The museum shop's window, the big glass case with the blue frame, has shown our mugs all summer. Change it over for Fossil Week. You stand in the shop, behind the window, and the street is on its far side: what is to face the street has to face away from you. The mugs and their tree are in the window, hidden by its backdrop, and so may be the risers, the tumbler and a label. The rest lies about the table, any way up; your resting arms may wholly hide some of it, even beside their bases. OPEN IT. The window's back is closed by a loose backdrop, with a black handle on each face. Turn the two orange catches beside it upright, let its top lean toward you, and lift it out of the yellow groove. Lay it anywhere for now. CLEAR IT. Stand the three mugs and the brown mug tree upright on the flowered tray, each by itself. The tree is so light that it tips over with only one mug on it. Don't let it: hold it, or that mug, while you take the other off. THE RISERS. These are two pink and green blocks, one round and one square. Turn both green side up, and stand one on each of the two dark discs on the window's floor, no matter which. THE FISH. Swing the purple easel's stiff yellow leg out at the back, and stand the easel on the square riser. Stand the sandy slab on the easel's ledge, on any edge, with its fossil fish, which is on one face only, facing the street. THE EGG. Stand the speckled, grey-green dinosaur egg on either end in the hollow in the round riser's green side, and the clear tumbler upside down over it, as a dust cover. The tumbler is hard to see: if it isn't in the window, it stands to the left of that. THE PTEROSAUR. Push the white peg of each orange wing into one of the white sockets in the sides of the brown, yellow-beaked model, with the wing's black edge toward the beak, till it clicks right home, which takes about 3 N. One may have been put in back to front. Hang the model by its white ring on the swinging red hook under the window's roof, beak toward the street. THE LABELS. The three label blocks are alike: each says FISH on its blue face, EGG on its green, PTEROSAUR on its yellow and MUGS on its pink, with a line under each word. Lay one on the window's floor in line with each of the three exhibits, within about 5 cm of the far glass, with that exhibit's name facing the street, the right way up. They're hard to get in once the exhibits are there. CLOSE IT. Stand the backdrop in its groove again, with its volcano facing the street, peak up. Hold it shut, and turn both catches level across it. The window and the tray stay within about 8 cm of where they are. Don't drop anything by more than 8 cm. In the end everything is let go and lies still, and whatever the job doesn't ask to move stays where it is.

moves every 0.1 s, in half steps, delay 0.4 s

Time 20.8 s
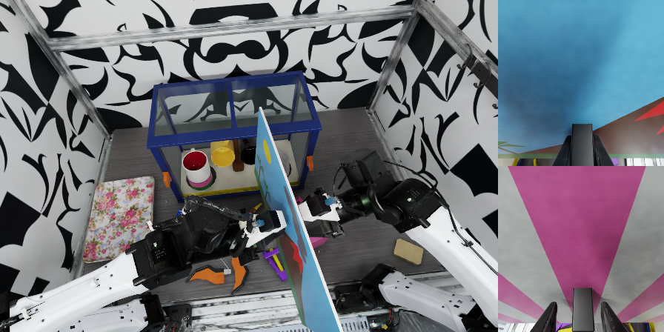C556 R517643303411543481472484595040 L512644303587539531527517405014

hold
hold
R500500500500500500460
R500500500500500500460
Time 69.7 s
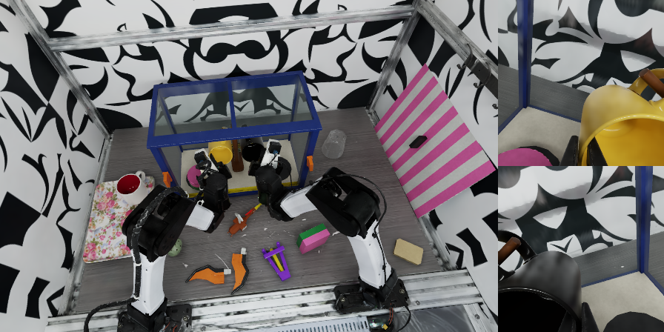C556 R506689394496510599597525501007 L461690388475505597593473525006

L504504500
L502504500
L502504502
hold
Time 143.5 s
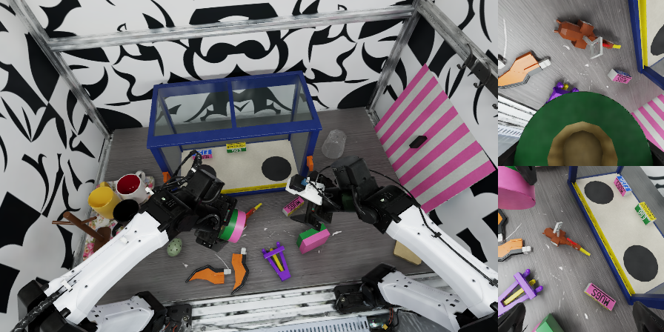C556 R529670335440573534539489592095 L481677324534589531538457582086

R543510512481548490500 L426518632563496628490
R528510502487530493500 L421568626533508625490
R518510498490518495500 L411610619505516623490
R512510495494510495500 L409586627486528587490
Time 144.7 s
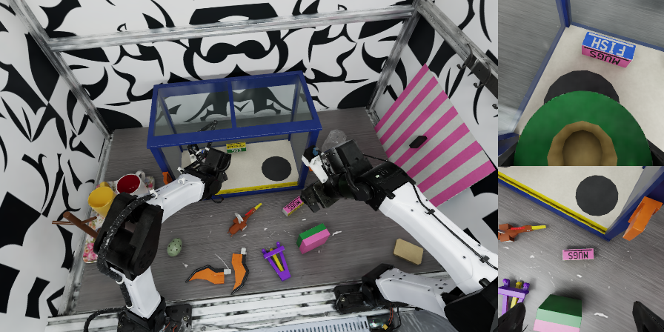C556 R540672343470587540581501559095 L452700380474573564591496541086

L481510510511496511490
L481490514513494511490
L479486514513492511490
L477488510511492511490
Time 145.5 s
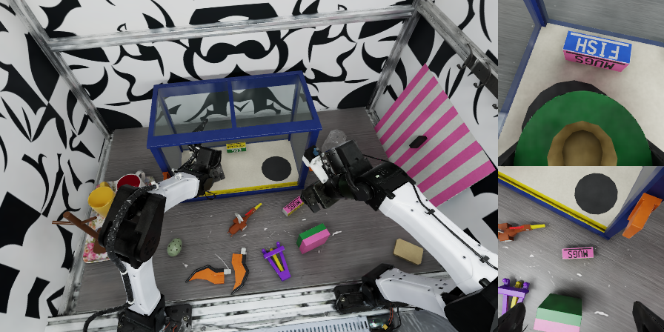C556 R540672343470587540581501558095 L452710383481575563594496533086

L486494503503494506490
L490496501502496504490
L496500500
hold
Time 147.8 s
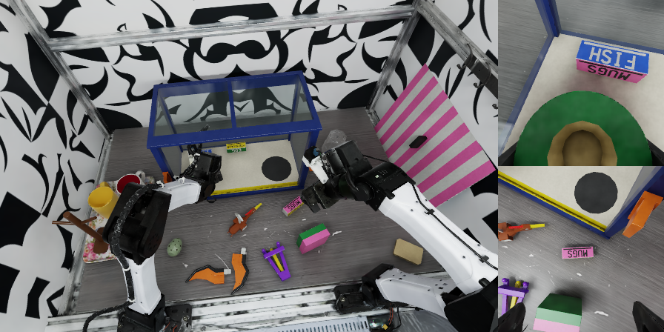C556 R540672343471587540581501558095 L449713385473568568593500537086

R490516517507506509500 L502502500500500500514
R483534535514514519500 L502502500500500500510
R478556540512522527500 L506488482500500500509
R474560548511530533500 L509478463
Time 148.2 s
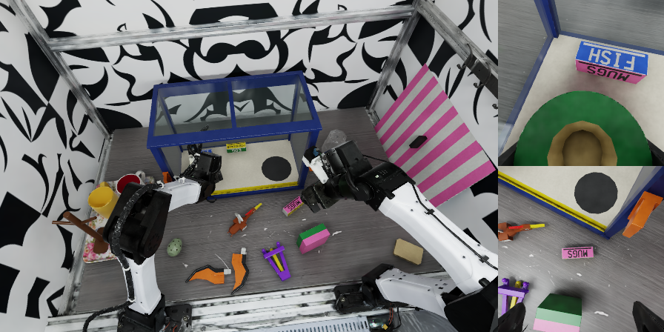C556 R540672343471587540581501558095 L449713385473567569593500537086

R472544550517522530500 L511462443494498501500
R472534550522512524500 L512442433494496499500
R481550514522486506500 L517422415490508505500
R490576477517464487500 L519422391479520510500
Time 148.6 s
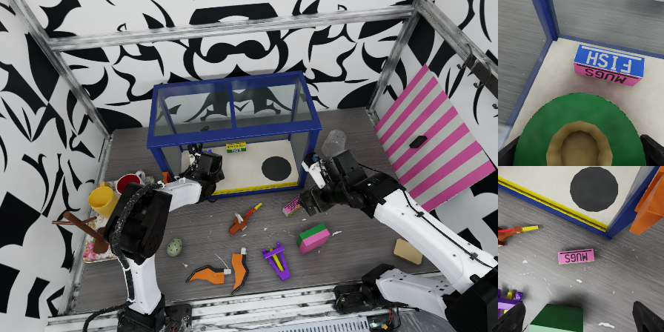C556 R540684345469585543585505552095 L450713384472567569593501536094

R483588484511466485500 L522440363460552521500
R467578511509474493500 L521458349445580529500
R457556534508486501500 L503464330440596525500
R459548535504492502500 L490460314438602517500
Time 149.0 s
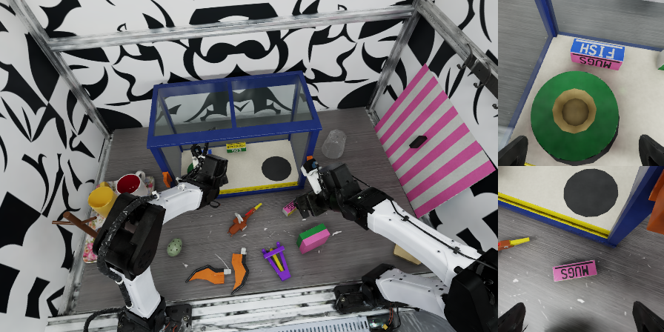C556 R540697346467581547585504553095 L455702374475567570595503532094

R468520525506496505500 L469436325452592498500
R476502518505496506500 L456416342465578483500
R483492511506496505500 L448426363476556478500
R486492505504498504500 L455438376482544476500
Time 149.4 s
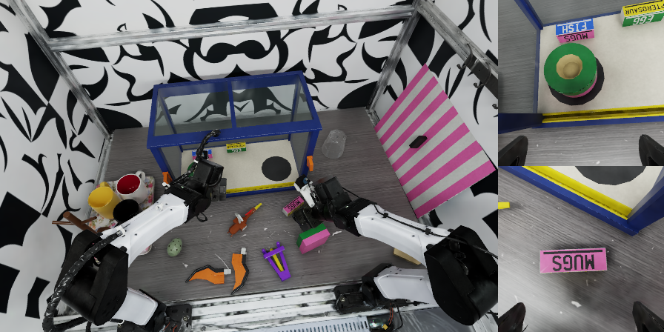C556 R538711346468584543580500560095 L457690354493578563598516492094

R488496501 L474454403488532481500
R490498501 L486462427493522483500
R492498499 L504476450495516488500
R494500499 L513486465495514488500
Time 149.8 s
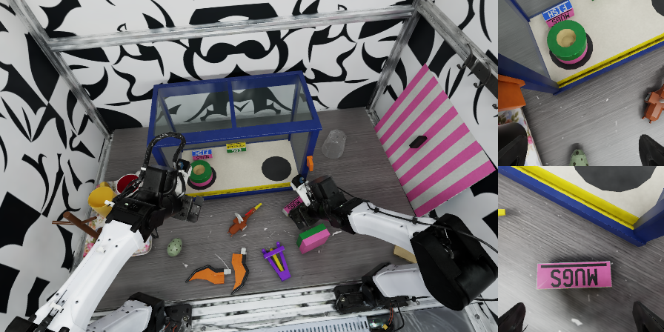C556 R536712348467583545580500560095 L444676337512582557594508467094

R494500497 L514488475497510490500
R496500500 L514488481497508490500
L514486483499506490500
L514486483499506490500
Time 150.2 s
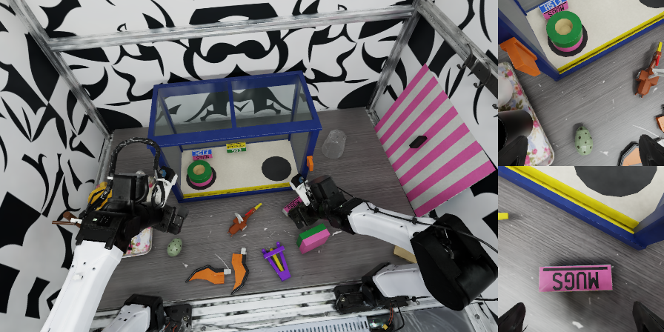C556 R535711349466582545579499561095 L441672330518582554592505462094

L509486487501504492500
L507490491
L505496494
hold
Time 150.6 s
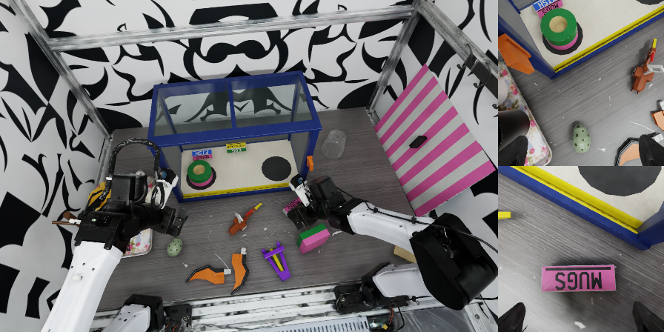C556 R535712348466583545579500561095 L442672329521582553592502460094

hold
hold
hold
R495504506
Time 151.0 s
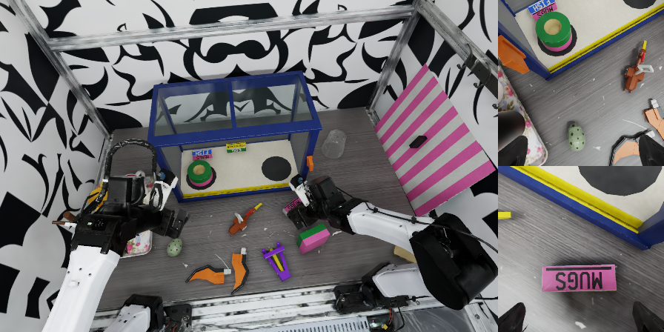C556 R535712348465583545579500561095 L443671328524581553591500459094

R493510511
R486520519
R482524525
R480524526
R480522526
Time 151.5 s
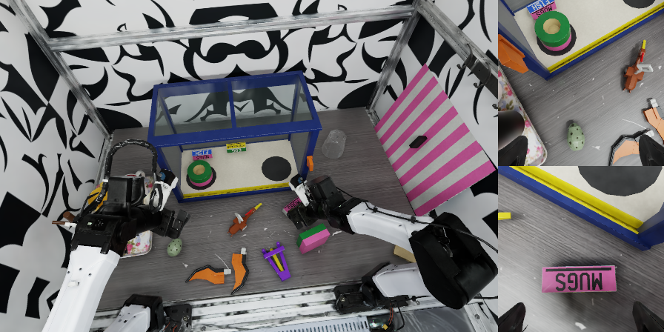C556 R534713349466583544579500561095 L443671327524581553591500458094

R480514522506500501500
R482506521506500501500
R489498515506500501500
R495496512506500501500
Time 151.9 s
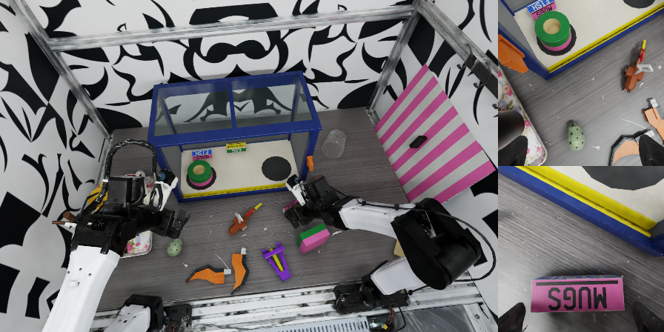C556 R533718351466584542579501561095 L443671327524581553591500458094

R499498506
hold
hold
hold
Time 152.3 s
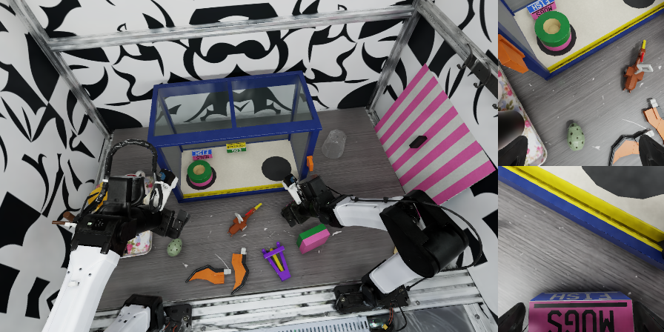C556 R530719353465583543579501561095 L443671327524581553591500459094

R504502500
R502502500
R502504498
R502504498
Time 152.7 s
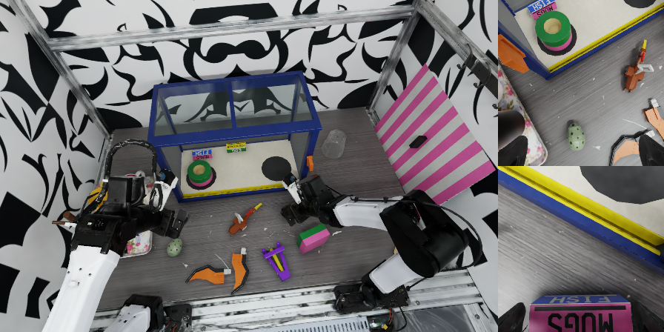C556 R530719354465583544579501561095 L442671328524581553591500459094

R502502498
R502502496
R502502496
R500502496500500498460
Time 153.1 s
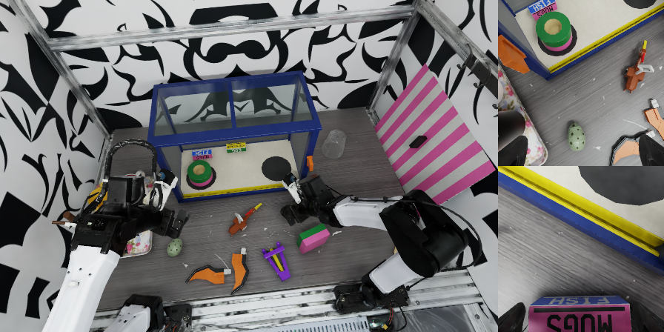C556 R530719354465582545579501561095 L442671328524581553591501459094

R500502496500500498460
R502502496500500500460
R502504496498500500460
R502504496498500500460
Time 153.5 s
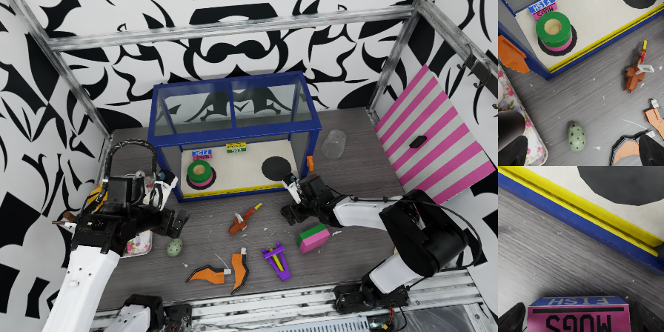C556 R530719354465582545579500561076 L442671328524581553591501459094

R502504496498500500460
R509484489494500497490
R517466483490502495490
R515432487492502495490
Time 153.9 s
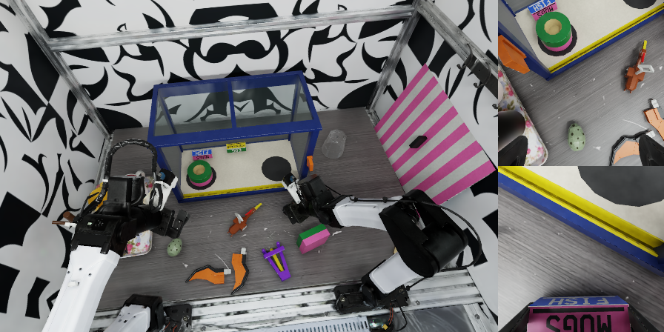C556 R530719354466582545579500561075 L442671328524581553591501459094

R508398501500502500490
R476404500502500504490
R457430484498498504490
R441472483494500499490
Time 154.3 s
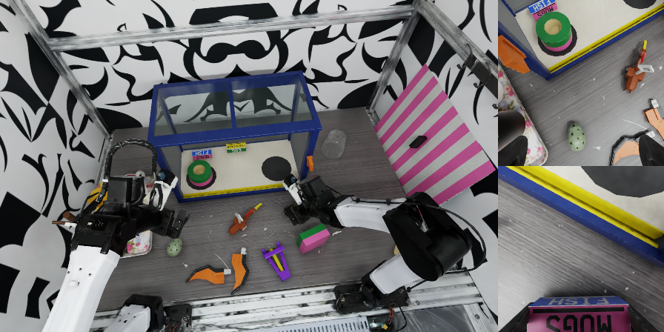C556 R532717351468585542579500561075 L442671328524581553591501459094

R438494493496506496490
R444482549512518495490
R451462596529528494490
R459442649543538496490
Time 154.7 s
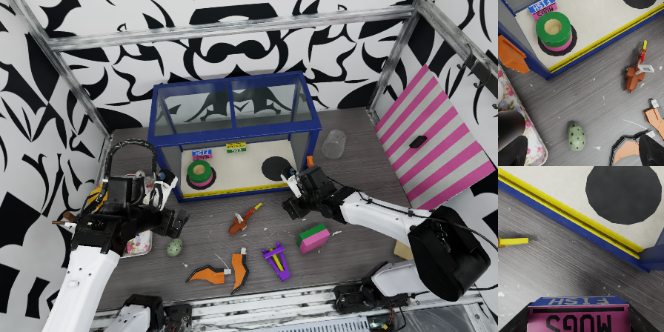C556 R526705350465584542577501564075 L442671328524581553591501459094

R460430679552544497490
R463448690548548502490
R472468688540550507490
R486490685529550519490
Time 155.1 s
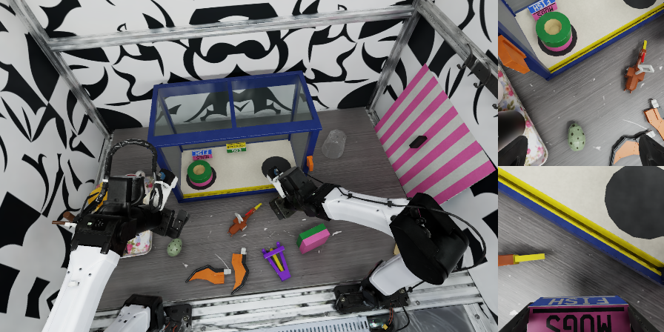C556 R517705358473583549581492559075 L442671328524581553591501459094

R502500687519552530490
R515504670515548533490
R519504650513542535490
R517500610512532529490
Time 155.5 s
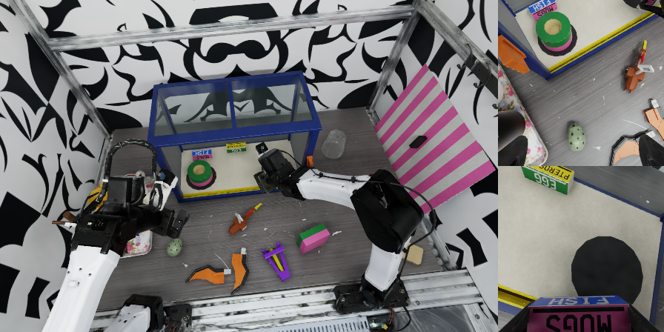C556 R510705384485573566590483540075 L442671328524581553591501459094

R511496581510524523490
R502488550509514517490
R497480536509508515490
R494478526507506511490
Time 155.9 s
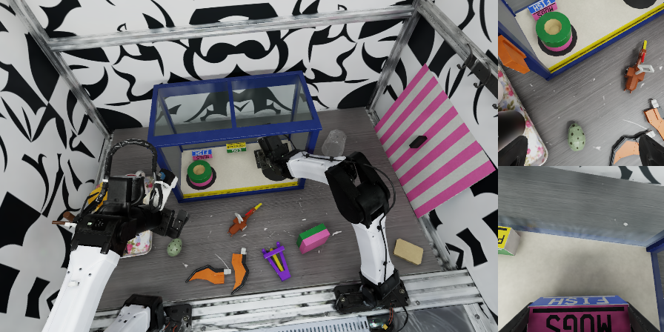C556 R514710408491569572598493519075 L442671328524581553591501459094

R496478524507504511490
R496480524507504509490
R496482522505504508490
R498484520505504506490
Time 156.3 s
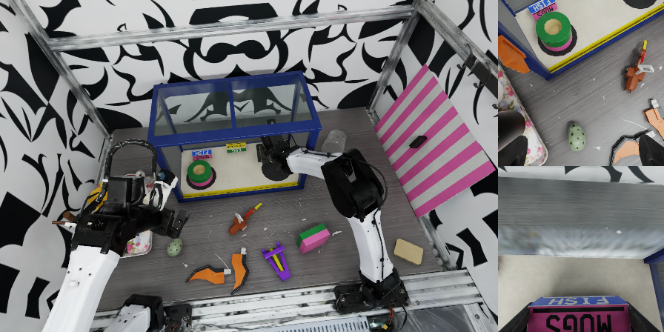C556 R514711411492569572599497514075 L442671328524581553591501459094

R499490512504502504490
R502498504
R500502500
hold
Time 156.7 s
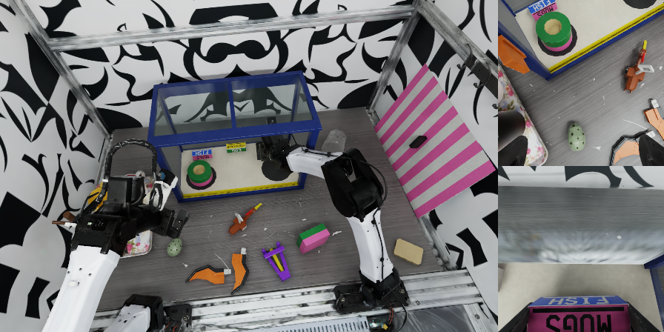C556 R514709413491567574599499513075 L442671328524581553591501459094

hold
hold
hold
hold
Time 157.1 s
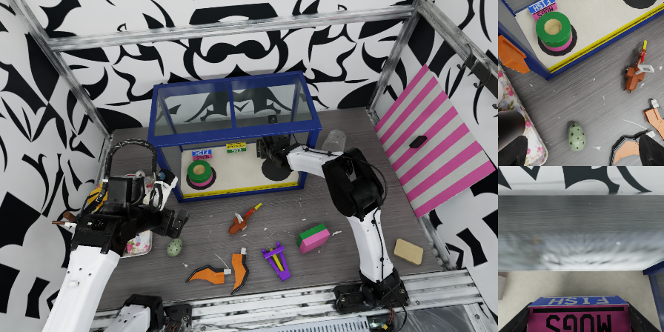C556 R514708414490566575599500513075 L442671328524581553591501459094

R500506502
R500510504502502500490
R499518506504502500490
R501522508506502501490
R503522508508502501490
R505524506508502499490
R508524503506502499490
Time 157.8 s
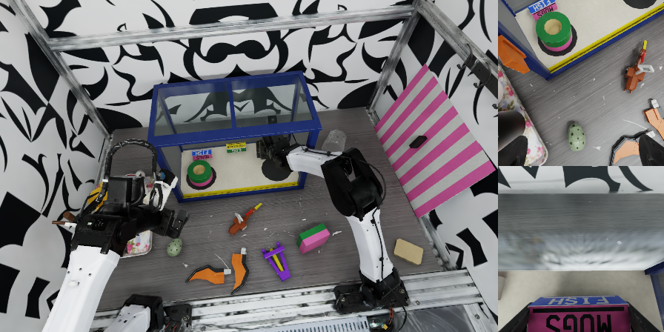C556 R514710414490566575599500513075 L442671328524581553591501459094

R510524501504502496490
R510516499
R512512497
R512512495501502494490
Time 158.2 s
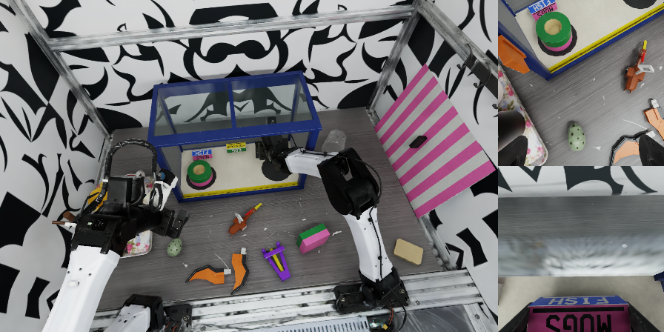C556 R512712416489563577599502513075 L442671328524581553591501459094

R513512493499502494490
R513514493499502494490
R513514493499502494490
R513512493499502494490
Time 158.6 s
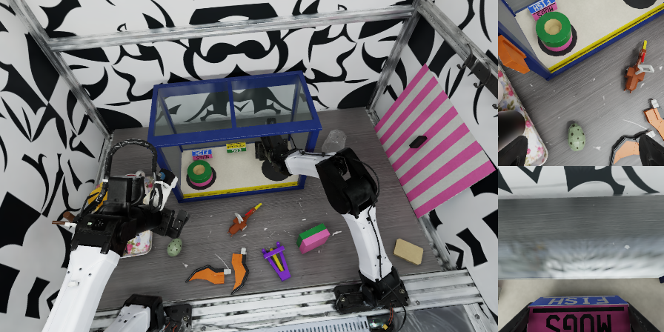C556 R512712417488561578599503512075 L442671328524581553591501459094

R510510495499502494490
R508510495
R506508495
R505508494
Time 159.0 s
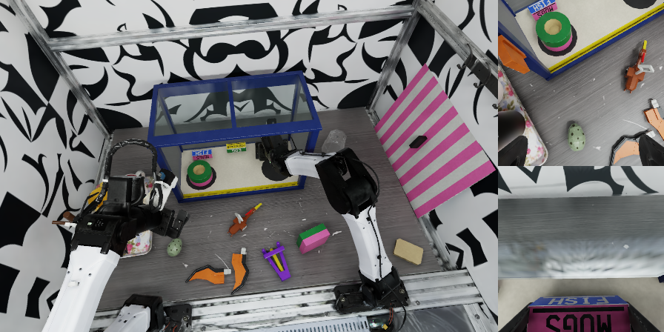C556 R513713417489561579599502512075 L442671328524581553591501459094

R505508494
R503508494
R503508494
R503508494
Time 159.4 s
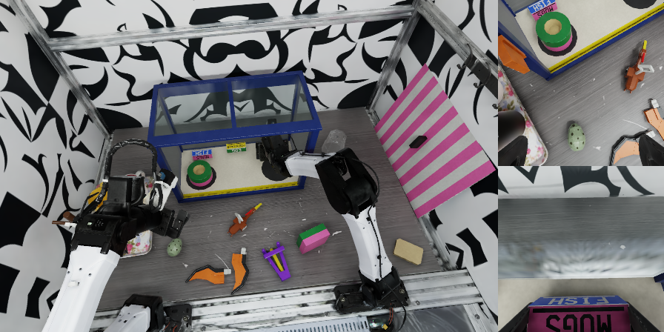C556 R513713417490560579599501512075 L442671328524581553591501459094

R503508494
R503508494
R503508494
R503508494
R503506494
R503508494
R502506496
R500506496
R502506496
R502506496
R502504496
R502504496
R500504496
R500504496
R500504496
R500504496
R500504498
R500504498498500500520
R500504498498500500520
R500504498498500500518
R489478515508500505500
R488478517510498505500
R489478515510498505500
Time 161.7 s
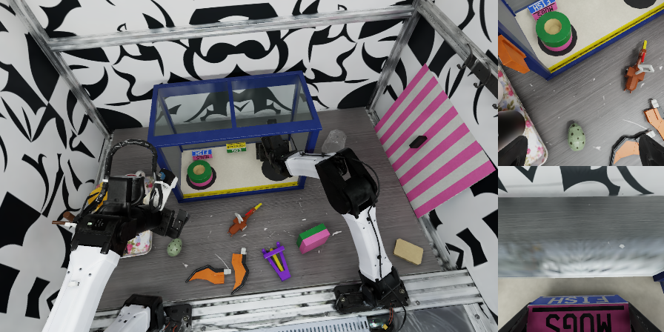C556 R515716414493564576599498511093 L442671328524581553591501459094

R491464493508498505500
R490450471508498505500
R499428446506498503500
R502408430508500503500
R468408407499484506500
R435414390491472511500
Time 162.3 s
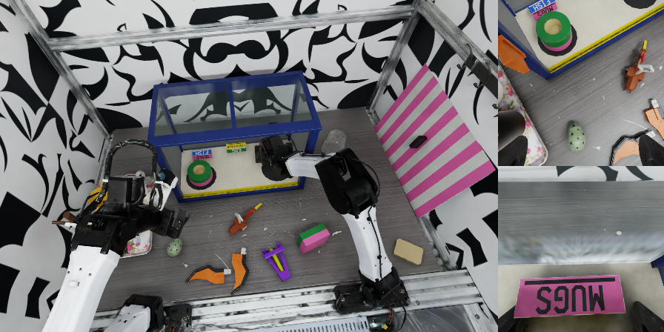C556 R516716413493565576599499510094 L442671328524581553591501459094

R409440366475456514500
R397466343459446514500
R429482327447448509500
R461484320439454505500
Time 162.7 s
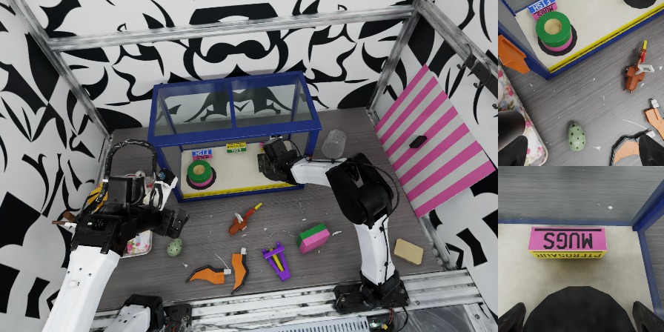C556 R516710397491571570598495517094 L442671328524581553591501459094

R527468330436470498500
R570454339436484492500
R611440351437496482500
R637434359438504475500
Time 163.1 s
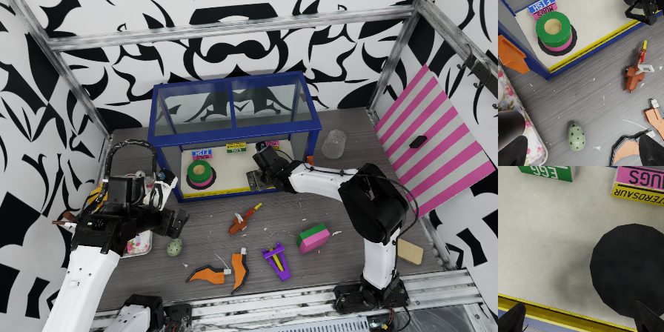C556 R505709371476586545591504540094 L442671328524581553591501459094

R638434369439504465500
R625428374437500460500
R588442393447494467500
R564460409454492472500
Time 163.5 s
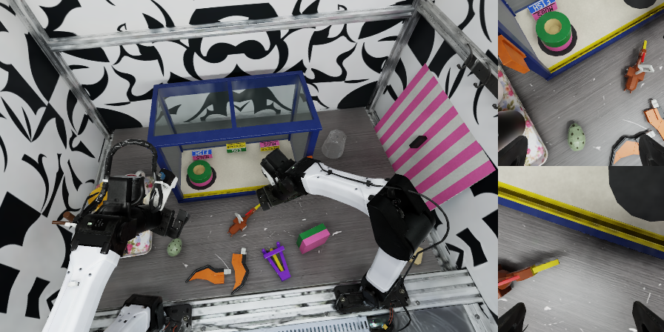C556 R520703349484598514591508542094 L442671328524581553591501459094

R544500428466494481500
R527528446477496488500
R513546463486496497500
R504552474492498501500
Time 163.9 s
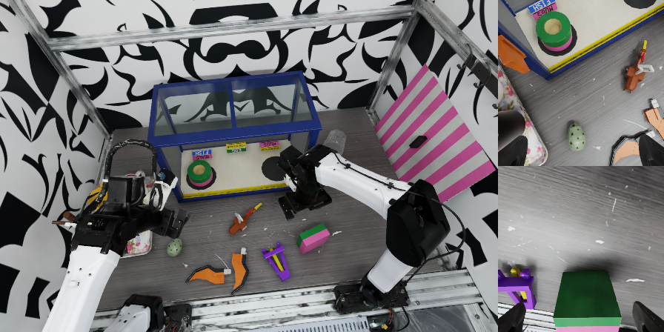C556 R537696333505599486592501540094 L442671328524581553591501459094

R490534495499500506500
R488522505505500506500
R493520507506498503500
R497518510508498501500
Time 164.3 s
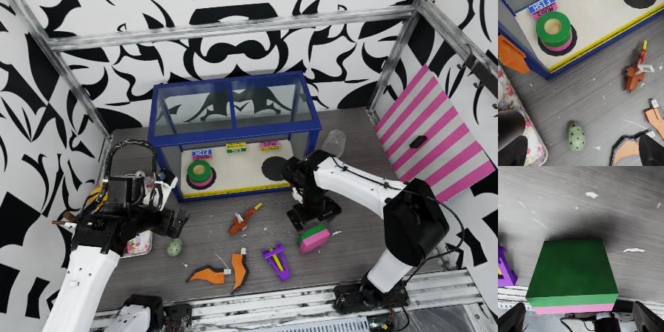C556 R542701324513596473591499541094 L442671328524581553591501459094

R499516510508498499500
R501516512508498499500
R501516512508498499500
R501516512508498499500
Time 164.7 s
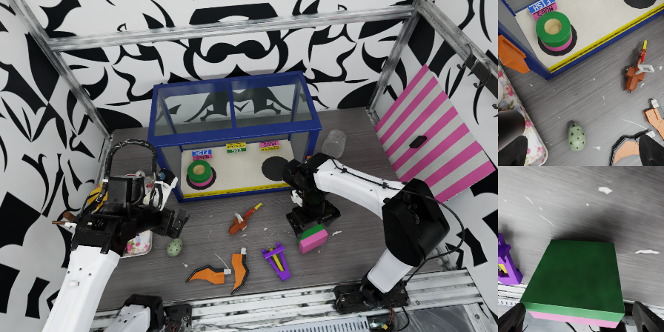C556 R541702323509596472591503540094 L442671328524581553591501459094

R501516512508498497500
R501516512508498497500
R501516512508498497500
R501516512508498497500
R503516512508498497500
R501522514515504485500
R499528516522508476500
R501546514522508474500
R511562515520506476500
R527574516518506477500
R539582515516506475500
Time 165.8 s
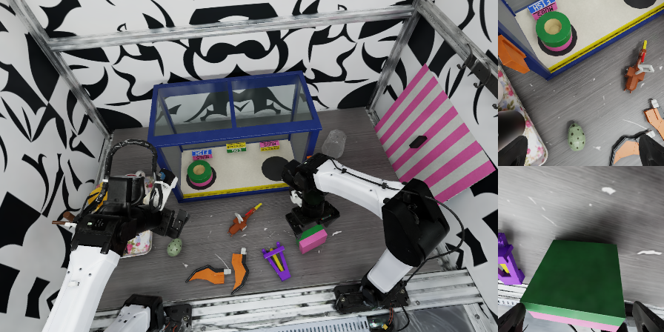C556 R539702323509596473592503540095 L442671328524581553591501459094

R550578522517504469500
R550582522517504469500
R550578522515502469500
R552576521513502467500
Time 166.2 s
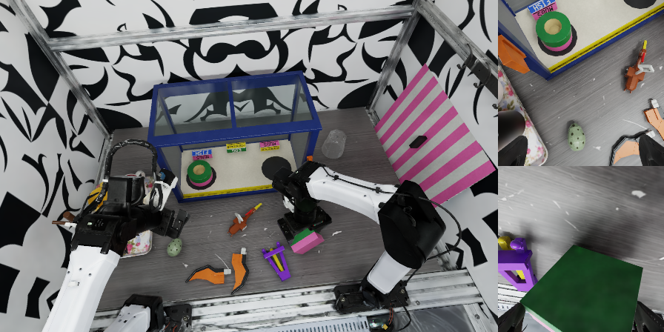C556 R534704320506597475592505539096 L442671328524581553591501459094

R552576521513502467500
R552576521513502467500
R552576521513502467500
R552576521513502467500
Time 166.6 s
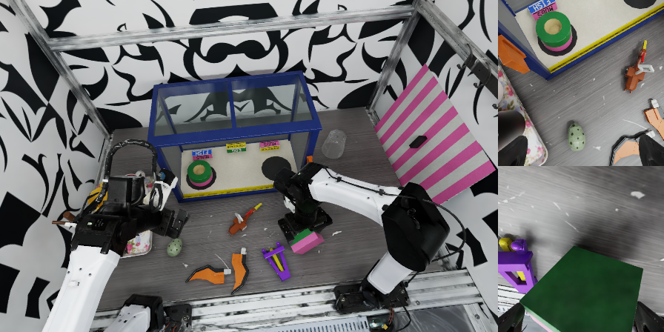C556 R534704320505597476592505539096 L442671328524581553591501459094

R552576521513502467500
R552576521513500467500
R552576521513500467500
R552576521513500467500
R552576521513500467500
R552576521513500467500
R552576521513500467500
R500500500500500500500
hold
R500498502
hold
R506496505
R507494507
R513488507
R515484509
R519482512
R523482514500498496500
R523482516503496494500
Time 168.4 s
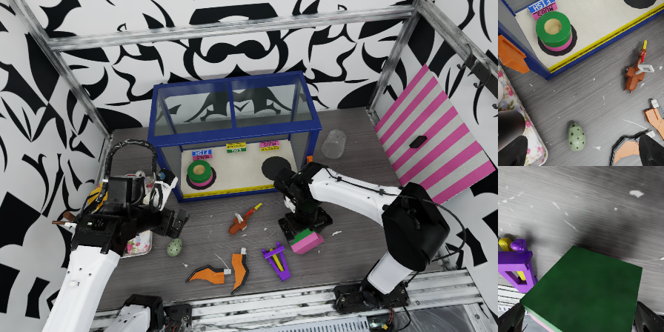C556 R535704320505597475592505538096 L442671328524581553591501459094

R523482516503496494500
R513482517504494498500
R510482519
R507484517504496500500
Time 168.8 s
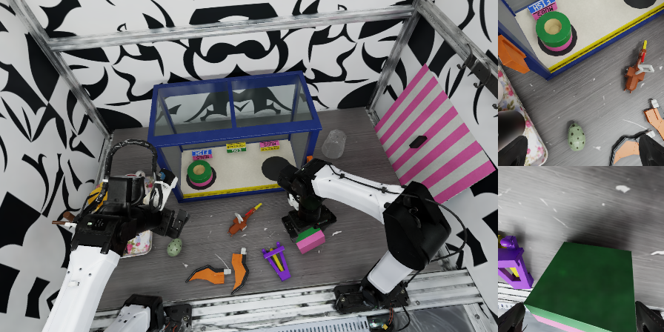C556 R539703322509596474593502537095 L442671328524581553591501459094

R505484516
R499486514
R495488514
R495490514
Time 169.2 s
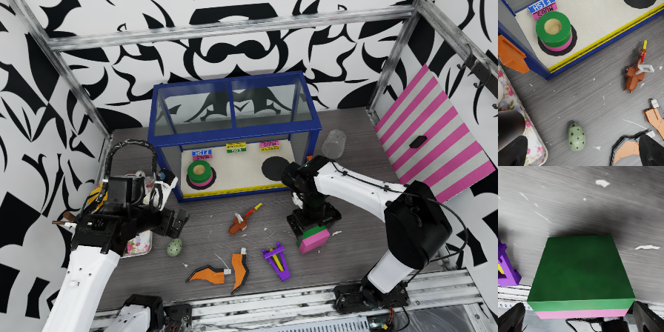C556 R542702322511596473592500539095 L442671328524581553591501459094

R493490513
R495492512
R495496506
hold
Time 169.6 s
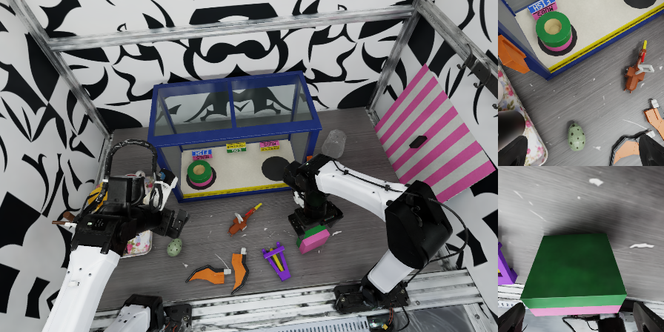C556 R542701323512596473592499539095 L442671328524581553591501459094

hold
hold
R494500499500498502500
R490500497500496504500
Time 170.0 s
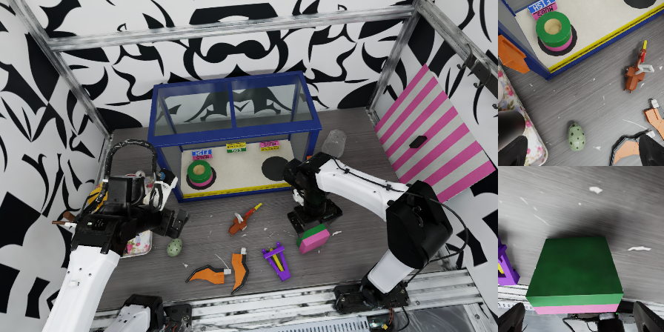C556 R542700324511596475592500540095 L442671328524581553591501459094

R490506495500496504500
R492510495
R494518495
R494524495
R497536492
R497546492
R497556492
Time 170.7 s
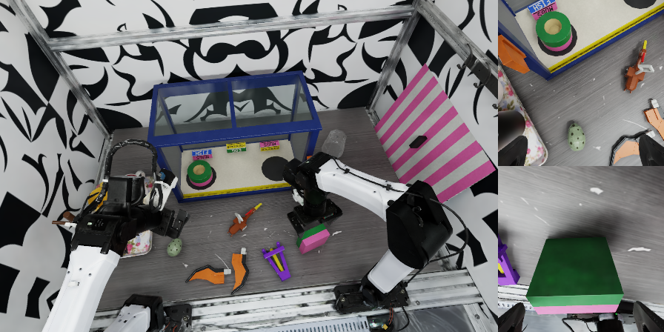C556 R542700324511596475592500540095 L442671328524581553591501459094

R495560494
R494558495
R492552495
R492542495
